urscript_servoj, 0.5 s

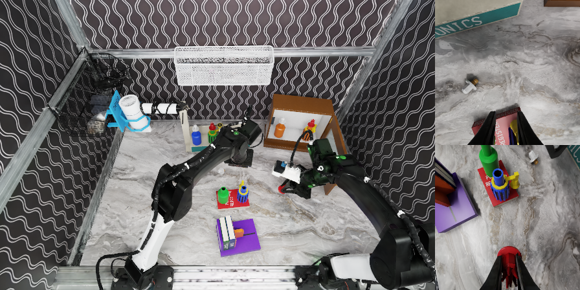R joints 8 79 62 -58 -29 -60, 265 -184 155, 16 51 -84, 95 -30 -1, 16. L joints -43 129 122 -64 -6 -30, 392 -33 128, 31 -14 -94, -20 -98 7, 26. Camera -122 51 888, 62 1 -78, 0 -100 -1
servoj([0.1448, 1.3713, 1.0829, -1.0112, -0.5053, -1.0393]) # right
rq_move(212) # right
servoj([-0.7539, 2.2545, 2.1326, -1.1089, -0.1045, -0.5288]) # left
rq_move(183) # left

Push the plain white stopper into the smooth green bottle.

servoj([0.2079, 1.3827, 1.1119, -1.0036, -0.4566, -0.9374]) # right
rq_move(255) # right
servoj([-0.6379, 1.9433, 1.4122, -0.2508, 0.0395, -0.1619]) # left
rq_move(170) # left
